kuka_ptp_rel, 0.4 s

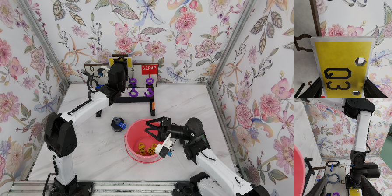R joints 24 54 27 35 -58 -81, 192 -65 303, 14 99 7, 3 -7 100, 55. L joints -32 111 98 10 -34 -91, 539 76 369, 100 4 -3, 3 -1 100, 66. Camera -130 -55 880, 64 0 -77, 0 -100 1

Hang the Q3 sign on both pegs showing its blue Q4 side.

R: GRIP(55.3)
L: PTP_REL {A1 -0.06, A2 -0.06, A3 -0.15, A4 0.11, A5 -0.13, A6 0.00}
L: GRIP(24.6)
